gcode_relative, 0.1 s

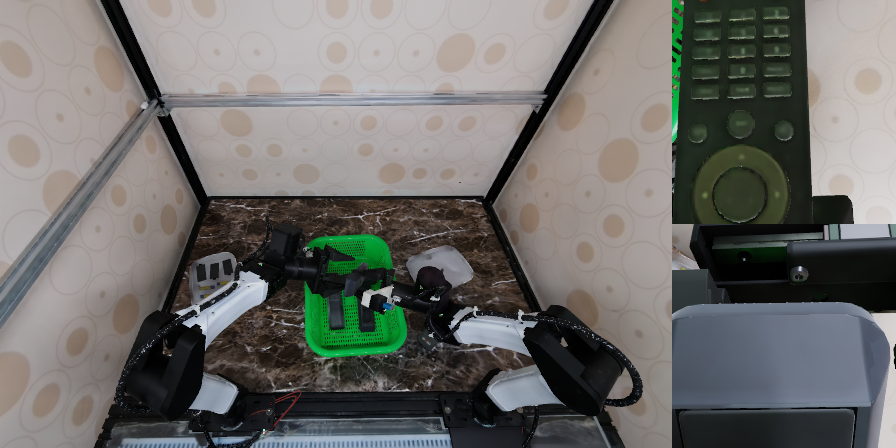R 253 4 203, 35 93 -8, 65 -18 73, 47. L 277 29 211, 13 -92 -37, 60 -23 77, 72. Camera -129 65 881, 65 -1 -76, -1 -100 1

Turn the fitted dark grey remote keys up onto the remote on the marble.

T1 G91 G1 X-0.2 Y0.1 Z-0.6 A0.1 B0.1 C0.2 S1.9
T2 G91 G1 X0.3 Y-3.6 Z-1.4 A0.0 B0.0 C0.0 S72.7
